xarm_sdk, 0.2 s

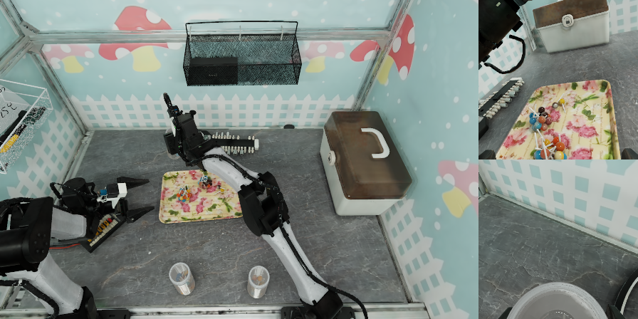R 557 134 158, 72 53 -44, 55 -83 -10, 55. L 323 187 143, 31 -95 -5, -92 -29 -26, 83. Camera -123 -80 864, 63 -2 -78, -2 -100 1
right.set_servo_cartesian([557.4, 134.2, 158.2, -167.3, -63.0, 22.0])
right.set_gripper_position(502)
left.set_servo_cartesian([323.0, 186.5, 142.6, -100.9, -74.4, -151.1])
left.set_gripper_position(758)

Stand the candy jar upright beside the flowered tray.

right.set_servo_cartesian([556.5, 132.5, 127.7, -178.2, -59.4, 35.2])
right.set_gripper_position(365)
left.set_servo_cartesian([322.9, 186.5, 142.7, -100.9, -74.4, -151.2])
left.set_gripper_position(769)
